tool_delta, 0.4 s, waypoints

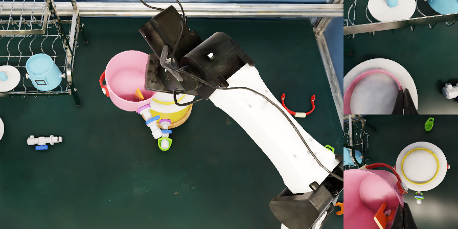R 8 589 366, -25 86 44, 96 27 2, 3. L -433 809 326, 9 72 69, 99 0 -13, 3. Camera 866, 4 90 43, 100 -5 0

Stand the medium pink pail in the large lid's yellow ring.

R525554530477494519497 L500500500500500500497
